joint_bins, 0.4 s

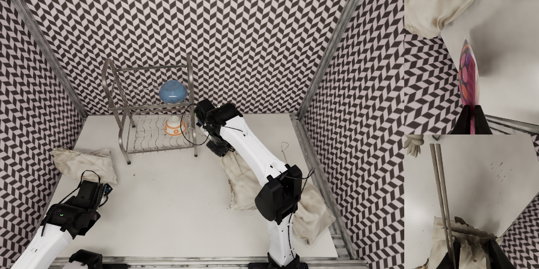R joints 32 114 120 -86 21 -15, 375 -140 217, 31 -23 -92, 64 -66 38, 35. L joints -14 45 34 -59 -40 29, 176 372 128, 40 55 -73, -42 -60 -68, 4. Camera -112 -52 889, 63 0 -78, -1 -100 -1

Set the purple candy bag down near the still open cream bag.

120 140 126 121 115 192 0 137 132 98 159 128 126 0
